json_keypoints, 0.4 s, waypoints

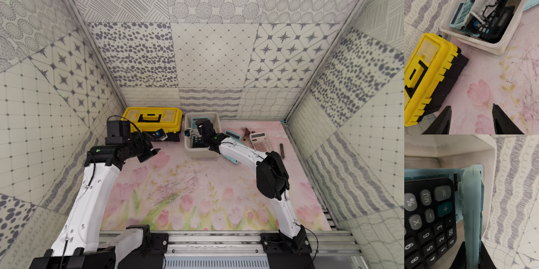R 528 37 168, 88 4 -47, 46 4 89, 14. L 326 264 274, 64 -32 -70, -74 -50 -45, 50. Camera -44 60 799, 63 0 -77, 0 -100 0
{"right": {"points": [422.3, 31.4, 223.9, 520.5, 36.0, 153.0, 536.3, 37.3, 183.2]}, "left": {"points": [249.1, 303.0, 358.0, 299.8, 246.3, 258.7, 351.9, 281.8, 290.0]}}

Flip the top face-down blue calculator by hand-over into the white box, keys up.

{"right": {"points": [422.8, 24.2, 196.2, 530.1, 32.6, 142.2, 537.5, 33.2, 160.7]}, "left": {"points": [249.0, 302.9, 357.9, 300.0, 246.3, 258.9, 351.6, 281.3, 289.9]}}
